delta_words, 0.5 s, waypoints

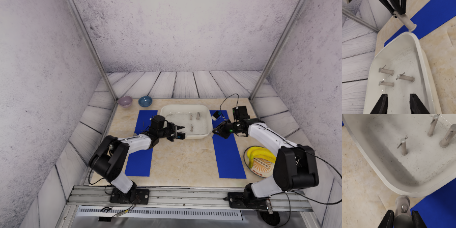R 240 723 487, -55 74 37, 64 9 76, 19. L 41 713 490, 84 38 38, -4 76 -65, 25. Camera 862, -3 76 65, 100 4 0

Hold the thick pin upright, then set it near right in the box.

R left 38 up 19 away 70 tipaway 7 cw 21 close 11 L left 57 up 22 away 31 tipnear 13 ccw 12 tipleft 5 close 1
